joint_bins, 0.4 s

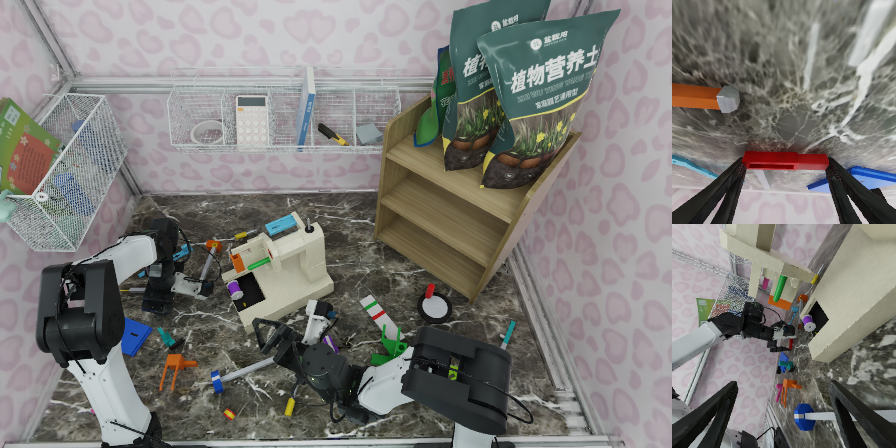R joints 68 101 32 60 22 74, 222 85 129, 68 72 -15, 14 -32 -94, 94. L joints 5 113 76 -49 -16 95, 363 379 17, 3 27 -96, -100 -1 -3, 78. Camera -122 -55 879, 64 0 -77, -1 -100 -1

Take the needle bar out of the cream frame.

128 128 128 128 128 128 255 128 126 131 126 127 130 255
